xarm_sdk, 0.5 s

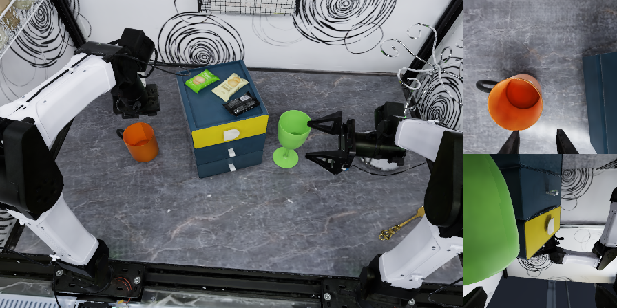R 310 -168 188, 12 99 -8, -99 12 3, 92. L 375 251 173, 31 8 -95, 21 -98 -1, 35. Camera -117 -7 763, 54 4 -84, 7 -100 0
right.set_servo_cartesian([310.3, -168.4, 188.5, 159.7, 85.3, -117.3])
right.set_gripper_position(847)
left.set_servo_cartesian([374.7, 250.6, 173.1, -179.5, -18.8, 12.2])
left.set_gripper_position(320)

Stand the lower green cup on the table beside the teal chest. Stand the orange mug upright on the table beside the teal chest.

right.set_servo_cartesian([302.4, -170.3, 197.0, 169.2, 86.6, -108.4])
right.set_gripper_position(850)
left.set_servo_cartesian([374.7, 250.6, 173.1, -179.5, -18.7, 12.2])
left.set_gripper_position(327)
